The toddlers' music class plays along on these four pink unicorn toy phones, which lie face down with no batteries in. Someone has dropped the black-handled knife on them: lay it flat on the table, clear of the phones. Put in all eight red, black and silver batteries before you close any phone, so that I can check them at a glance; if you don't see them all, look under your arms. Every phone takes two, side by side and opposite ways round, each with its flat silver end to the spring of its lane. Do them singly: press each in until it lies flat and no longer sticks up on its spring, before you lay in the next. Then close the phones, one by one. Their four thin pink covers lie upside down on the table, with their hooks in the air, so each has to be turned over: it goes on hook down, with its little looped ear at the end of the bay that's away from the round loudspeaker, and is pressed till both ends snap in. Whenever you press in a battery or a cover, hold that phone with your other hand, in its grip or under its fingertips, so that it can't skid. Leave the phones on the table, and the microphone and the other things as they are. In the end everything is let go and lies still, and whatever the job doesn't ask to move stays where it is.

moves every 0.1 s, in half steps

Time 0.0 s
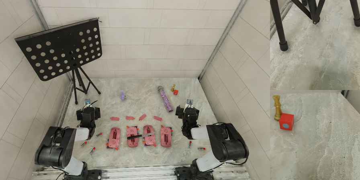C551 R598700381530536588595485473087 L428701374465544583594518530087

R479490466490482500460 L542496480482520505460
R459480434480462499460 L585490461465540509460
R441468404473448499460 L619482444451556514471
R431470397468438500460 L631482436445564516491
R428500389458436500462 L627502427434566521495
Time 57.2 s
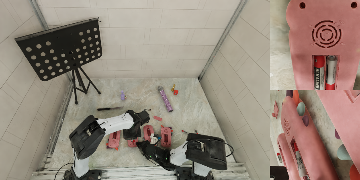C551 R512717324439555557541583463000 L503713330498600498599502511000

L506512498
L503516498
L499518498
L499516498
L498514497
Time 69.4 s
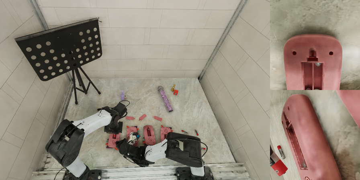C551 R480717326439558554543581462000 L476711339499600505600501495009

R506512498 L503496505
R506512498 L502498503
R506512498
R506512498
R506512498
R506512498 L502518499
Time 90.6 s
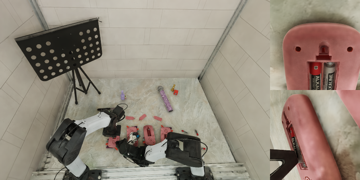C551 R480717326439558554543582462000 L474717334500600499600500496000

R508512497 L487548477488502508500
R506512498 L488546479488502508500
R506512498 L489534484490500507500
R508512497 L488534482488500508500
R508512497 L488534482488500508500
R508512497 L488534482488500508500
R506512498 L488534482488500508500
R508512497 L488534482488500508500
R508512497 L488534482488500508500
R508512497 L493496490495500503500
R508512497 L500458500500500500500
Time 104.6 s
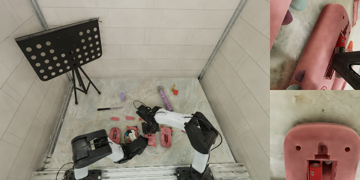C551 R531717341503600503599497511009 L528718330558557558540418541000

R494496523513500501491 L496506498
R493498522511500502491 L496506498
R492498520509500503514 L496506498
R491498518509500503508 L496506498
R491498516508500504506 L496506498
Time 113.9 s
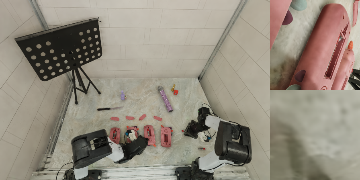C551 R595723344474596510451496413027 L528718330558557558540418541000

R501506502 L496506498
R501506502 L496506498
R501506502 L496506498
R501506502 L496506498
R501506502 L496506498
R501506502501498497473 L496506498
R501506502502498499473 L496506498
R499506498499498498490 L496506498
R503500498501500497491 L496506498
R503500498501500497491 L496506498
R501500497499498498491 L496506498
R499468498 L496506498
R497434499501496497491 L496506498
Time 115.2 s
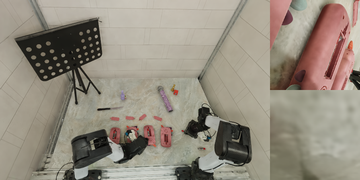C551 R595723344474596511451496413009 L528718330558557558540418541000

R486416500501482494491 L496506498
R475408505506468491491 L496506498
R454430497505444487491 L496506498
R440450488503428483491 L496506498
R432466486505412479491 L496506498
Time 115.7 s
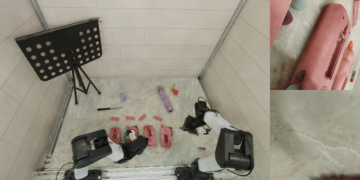C551 R588712345475596509471501404009 L528718330558557558540418541000

R428472491509402477491 L496506498
R427474497513394476491 L496506498
R428476501516392477491 L496506498
R429482503516392477491 L496506498
R427484504514392478491 L496506498
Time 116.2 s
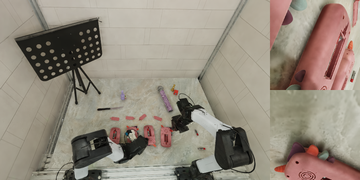C551 R569709344484599500542507410009 L528718330558557558540418541000

R427484507514392478491 L496506498
R427482507517392479491 L496506498
R427482507517394479491 L496506498
R427482507517396479491 L496506498
R426484510515400480491 L496506498
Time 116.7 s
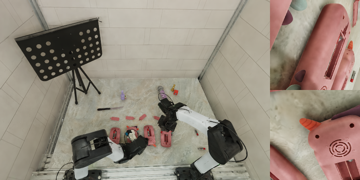C551 R551708343493600500590506456009 L528718330558557558540418541000

R425484511516402481491 L496506498
R429486510515416483491 L496506498
R432488511513426484491 L496506498
R444494510511446488491 L496506498
R452500509509460489491 L496506498
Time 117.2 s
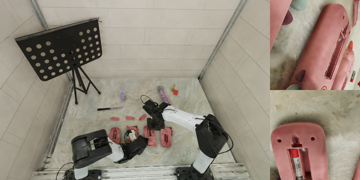C551 R537709343499600504600501500009 L528718330558557558540418541000

R471506508507476493491 L496506498
R481508511507486495491 L496506498
R489500515509492499491 L496506498
R490494514509494499491 L496506498
R491492511507494500491 L496506498
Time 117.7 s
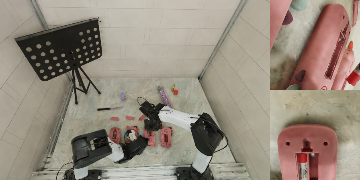C551 R534712343502600504600498508009 L528718330558557558540418541000

R494492509506494498491 L496506498
R494492509506494498491 L496506498
R494492509506494498491 L496506498
R493492507504494499491 L496506498
R493492507506496501491 L496506498
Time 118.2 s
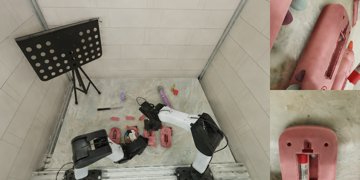C551 R534711343502600506600497510009 L528718330558557558540418541000

R495494506 L496506498
R498496504 L496506498
R498496501 L496506498
R498496501 L496506498
R498496501 L496506498
L496506498
L496506498
L496506498
L496506498
R502514499500502500491 L496506498
R504530499500506500491 L496506498
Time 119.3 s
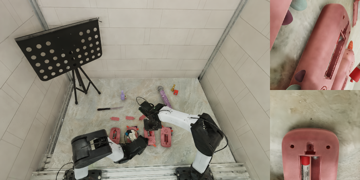C551 R534711344502600507599497511009 L528718330558557558540418541000

R506530498 L496506498
R510528493498504497491 L496506498
R510524493497504495491 L496506498
R512522489495504493491 L496506498
R514530488495504493491 L496506498
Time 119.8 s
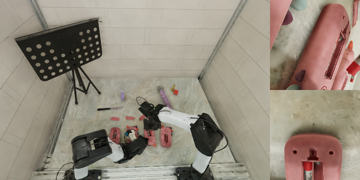C551 R533712345501600509600499510009 L528718330558557558540418541000

R514538488494504495491 L496506498
R512534489494502495491 L496506498
R507524493495502496491 L496506498
R505516494 L496506498
R507514493 L496506498
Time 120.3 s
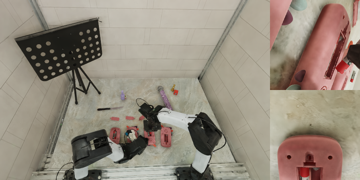C551 R534715345502600509600498509009 L528718330558557558540418541000

R507514493 L496506498
R509514492 L496506498
R507512493 L496506498
R505508494 L496506498
R503504498 L496506498
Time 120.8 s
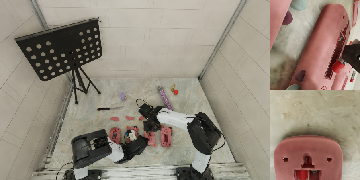C551 R534716344502600508600497509009 L528718330558557558540418541000

R503502498 L496506498
R503502498 L496506498
R503502498 L496506498
R503502498 L496506498
R503502498 L496506498
R502502496 L496506498
R502502496 L496506498
R502502496 L496506498
L496506498
L496506498
L496506498
L496506498
L496506498
L496506498
L496506498
L496506498
R504504499 L496506498
R504508499 L496506498
R503508486494500499491 L496506498
R503508473487500499491 L496506498
R504504478489500498491 L496506498
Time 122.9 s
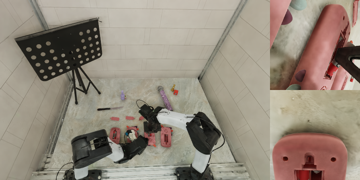C551 R534718343502600505600498508009 L528718330558557558540418541000

R504498485492500498491 L496506498
R504496488 L496506498
R504496488 L496506498
R504496488494500499514 L496506498
R504496488494500499508 L496506498
R505496489494500499506 L496506498
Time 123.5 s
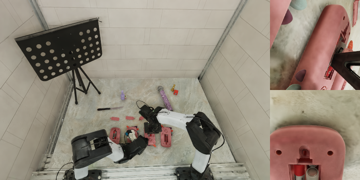C551 R535718341504600501600496508018 L528718330558557558540418541000

R497496499 L496506498
R490496507 L496506498
R490496507 L496506498
R490496510503500505500 L496506498
R490472517511500505500 L496506498
R489448522518498505500 L496506498
R487446531508498504500 L496506498
R483448543501500504500 L496506498
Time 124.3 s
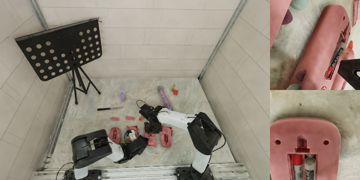C551 R536716340504600500600496508017 L528718330558557558540418541000

R486462539499500503482 L496506498
R498486521497498499482 L496506498
R507502500 L496506498
L496506498
R499498506 L496506498
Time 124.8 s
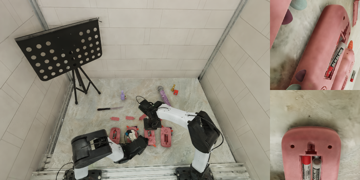C551 R534711344503600500600497508000 L528718330558557558540418541000

R497498507 L496506498
R497512507 L496506498
R496526508 L496506498
R496524508 L496506498
R497518507 L496506498
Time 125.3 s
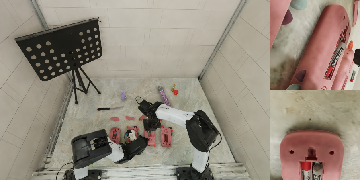C551 R534714344504600499599497509000 L528718330558557558540418541000

R499510506 L496506498
R499506506 L496506498
R501512504 L496506498
R501516502 L496506498
R501520502 L496506498
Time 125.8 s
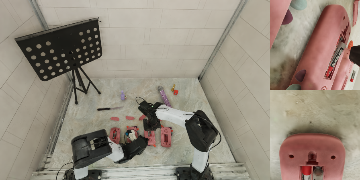C551 R534715345503600500600497510000 L528718330558557558540418541000

R501522502 L496506498
R499518503 L496506498
R499512503 L496506498
R503516501500502500500 L496506498
R507524495497502499500 L496506498
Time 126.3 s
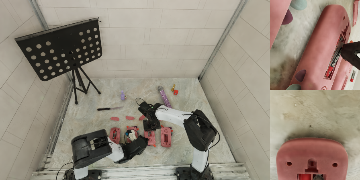C551 R533717345503600500600497510000 L528718330558557558540418541000

R510532490495502496500 L496506498
R513540486493500493500 L496506498
R517548483492500491500 L496506498
R521556478489500491500 L496506498
R521556478489500491500 L496506498
R523554477488502489500 L496506498
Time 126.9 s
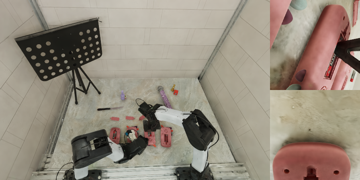C551 R534719345503600500600497509000 L528718330558557558540418541000

R520542479490502490500 L496506498
R520542479490500490500 L496506498
R520542479489502491500 L496506498
R520542479489502491500 L496506498
R520542479490502490500 L496506498
R520542479490502490500 L496506498
R510498490494500495500 L496506498
R503456501500500500500 L496506498
R504446499 L496506498
R504440502 L497504499
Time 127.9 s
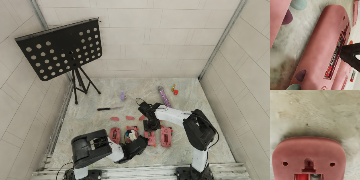C551 R534717344504600498599496510000 L528718330558557558540418541000

R521442502503498501500 L500498500500500500500
R541446503502494499500 L503492501502500499500
R574452505499488496528 L511472505505500489500
R597460503498484494528 L521452510509500482500
R627470497493480490518 L515432507505500487500
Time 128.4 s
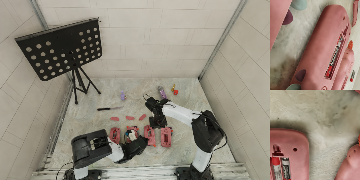C551 R545710346505600496599495512027 L528718330558557558540418541000

R644478493491478487500 L511414505504500492500
R649480494489478488500 L523402501503500493500
R649480494488478489500 L547390504506502488500
R648480493485480493500 L588390505511502480500
R647480491484480494500 L612392500513504476500
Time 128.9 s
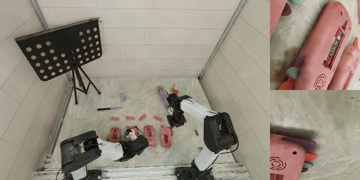C551 R575709348510599488598492517027 L528713327553566553550425544000

R646482489482482498500 L631406497515504473500
R643480486480482499500 L635424499518502473500
R634488490481482501500 L626444503517500471500
R626496496482482503500 L618448506517498469500
R606518495483482504500 L595454515518494466500
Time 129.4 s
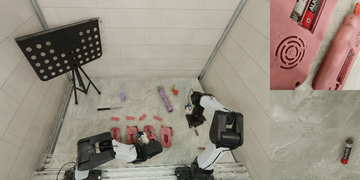C551 R604708347508597478598496519027 L544717322553568550555427540000

R593530494486482505500 L581458519518494463500
R555522496491484504500 L569440523516494460500
R528508505498486501500 L568420524517494457500
R510496510503490498500 L564408522516494460500
R504492512503492498500 L561412521514494461500
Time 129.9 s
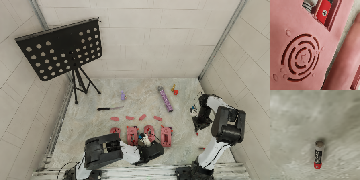C551 R613713345506596472597500523027 L545722322553568551555427540000

R502492511502494496500 L560412520515496463500
R501492509 L560412520515496463500
R501494504 L559416518514496464500
L549426515512498468500
L537442511509498474500
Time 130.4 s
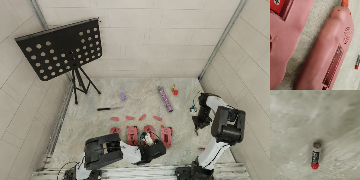C551 R613712346509596473597499526027 L551716324558560555547420538000

L523458509506500481500
L518466505504500485500
L513474501502502489500
L507482500503502493500
L503490501
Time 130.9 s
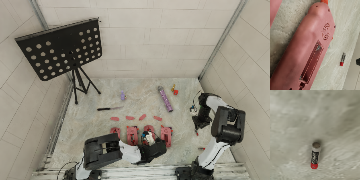C551 R613712347509596473597498526027 L553711325562554557540416536000

hold
L496506498
L496508498
L496508498
L496506498
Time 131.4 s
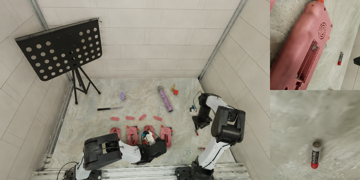C551 R613712346509596473597498526027 L554711325562553557540415535000

L496508498
L496506498
L496506498
L496506498
L496506498
L497504499
L497504499
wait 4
R500518500501508502500 L500516500
R503536501501516502500 L497530499
R503552501501516502500 L499530498
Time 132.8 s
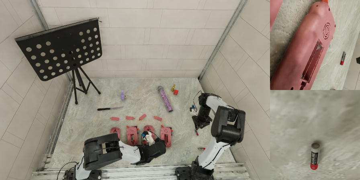C551 R614712347509596474597497524027 L553712325562554557541416535000

R502566496498512501500 L500526500
R500568493497508502500 L503524501
R500560493497506502500 L503520501
R501552494499506503500 L503528501
R501548494498506504500 L502534499
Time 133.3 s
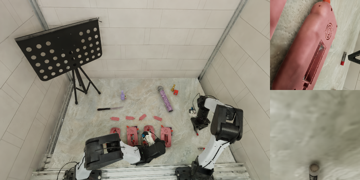C551 R614719347509596475598496522027 L553713325563553557540415535000

R499542491498504504500 L500536500
R499536491495504503500 L500532500
R499530488495504503500 L499528498
R499526488495504503500 L494528499
R499526488495504503500 L494524499
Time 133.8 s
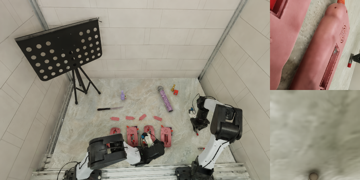C551 R614721347509596475598496521027 L552718325562554557541416535000

R499526488495504503500 L499518498
R499522488495504503500 L503512501
R500514493 L503512501
R499506498499502503473 L500512500
R500502500501502502473 L500514500
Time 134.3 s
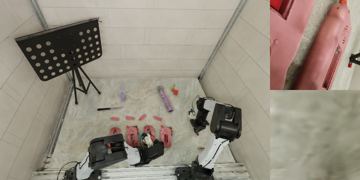C551 R614723346508596473598498520010 L552718325563554557540416535000

R500502500500502500490 L500512500
R500502500500500500491 L499512498
R500502500500500500491 L497512499
R500502500500500500491 L496512498
R496470501 L494512499496500505500
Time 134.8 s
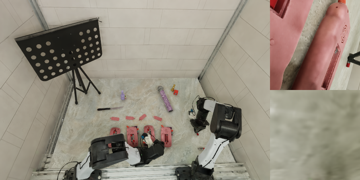C551 R614723346508596473598498519009 L553718325563552557539415535000

R493438500 L494512499497500507500
R471420496505506497491 L496510498497500507500
R451406495514510493491 L494510499497500507500
R418416486522516490491 L494510499
R393436475525522490491 L493510497
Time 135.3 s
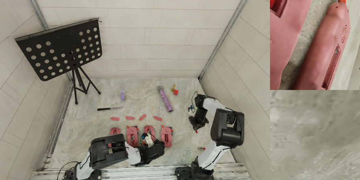C551 R606712346510598480599493515009 L553718325563553557539415535000

R375460463527528493491 L493510497
R368472464531532496491 L493510497
R368478474536534502491 L493510497
R368478484538534505491 L493510497
R377484490536534509491 L493510497
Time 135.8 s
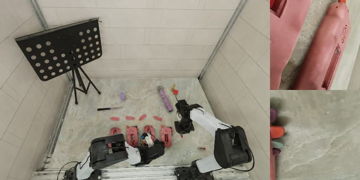C551 R581709337510599493599490504009 L553718325563553557539415535000

R385488492531532513491 L493510497
R408494498525528512491 L493510497
R426498502520524511491 L493510497
R452504509516518509491 L493510497
R471510510513514505491 L493510497
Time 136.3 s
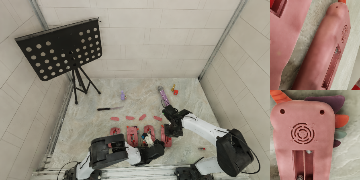C551 R563710334504600503599496491009 L553718325563553557539415535000

R485506510509508503491 L493510497
R490500510508504502491 L493510497
R491496511508500502491 L493510497
R492496510507500500491 L493510497
R495496506506498501491 L493510497
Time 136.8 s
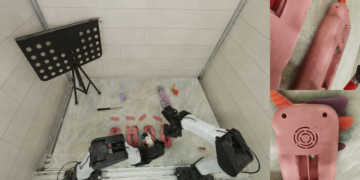C551 R562711334503600505599497487009 L553718325563553557539415535000

R495496506 L493510497
R496496505 L493510497
R498496504 L493510497
R501496504 L493510497
R502496503 L493510497
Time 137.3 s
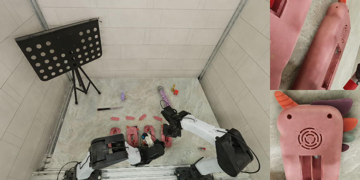C551 R561711335503600506599498488009 L553718325563553557539415535000

R502496503 L493510497
R502496503 L493510497
R502496503 L493510497
R501496502 L493510497
R501496502 L493510497
L493510497
L493510497
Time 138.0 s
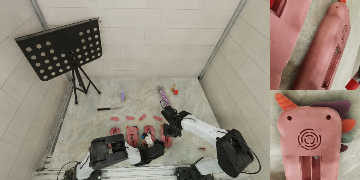C551 R562711335503600507599498488009 L553718325563553557539415535000

L493510497
L493510497
R503516501501498497491 L493510497
R504532499 L493510497
R503532498 L493510497
R502524499 L493510497
R498514504 L493510497
R498510501 L493510497
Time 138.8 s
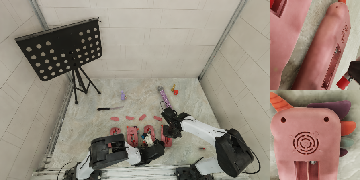C551 R562713335503600508599498488009 L553718325563553557539415535000

R499518498 L493510497
R501528497 L493510497
R501524497 L493510497
R501516497 L493510497
R498508501 L493510497
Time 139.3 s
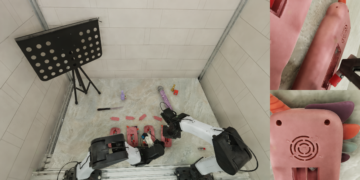C551 R562716335504600507599497488009 L553718325563553557539415535000

R499508498 L493510497
R501508497 L493510497
R501508497 L493510497
R501506497 L493510497
R501504497 L493510497
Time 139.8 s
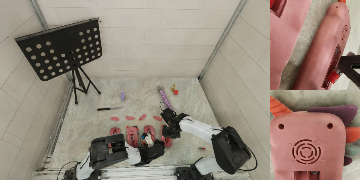C551 R562716335504600508599497488009 L553718325563553557539415535000

R501502497 L493510497
R502502496 L493510497
R502502496 L493510497
L493510497
L493510497
L493510497
L493510497
L493510497
L493510497
L493510497
L493510497
L493510497
L493510497
R501504497 L493510497
R502506499 L494508499
R500506486491500501491 L494508499
R496504473486500505491 L494508499
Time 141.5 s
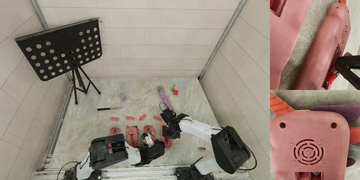C551 R562717335503600507599497489009 L553718325563553557539415535000

R497502475486500505491 L495508496
R498500480488500504491 L493508497
R498498487492500503491 L494508499
R498498489494500502491 L494508499
R498498489494500502514 L494508499
R498498489494500502508 L494508499
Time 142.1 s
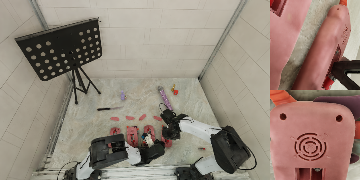C551 R562718332503600503599497489015 L553718325563553557539415535000

R498498489494500502506 L494508499
R494498502 L494506499
R491498508 L494506499
R492498513505500504500 L494506499
R492498513505500504500 L494506499
